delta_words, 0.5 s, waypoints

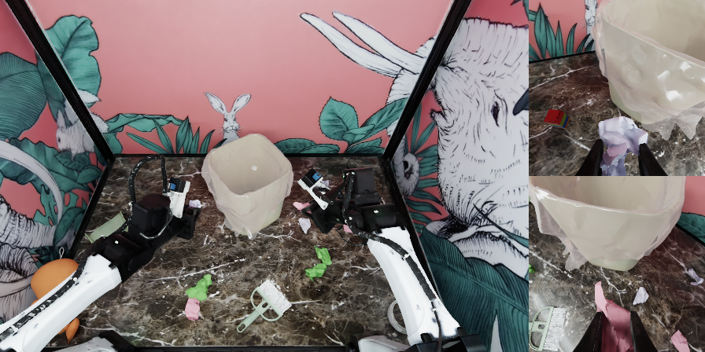R 120 659 428, -54 67 51, 68 -2 73, 24. L -195 683 435, 32 54 78, 94 -8 -33, 29. Camera 912, 0 78 63, 100 0 0

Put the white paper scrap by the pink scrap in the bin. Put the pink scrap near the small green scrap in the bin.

R left 44 up 75 away 51 tipaway 4 ccw 1 tipleft 5 close 6 L right 38 up 94 away 55 tipaway 9 cw 5 tipright 2 close 6
